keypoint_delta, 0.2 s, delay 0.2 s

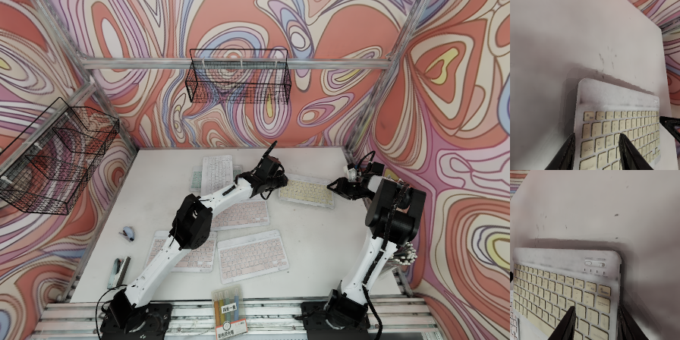R 346 768 517, -50 71 49, 79 60 -7, 42. L 119 747 549, 55 66 52, 78 -62 -4, 43. Camera 797, 0 78 63, 100 0 0

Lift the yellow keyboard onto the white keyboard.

R468419504496493501495495505 L495438490507492496518491499
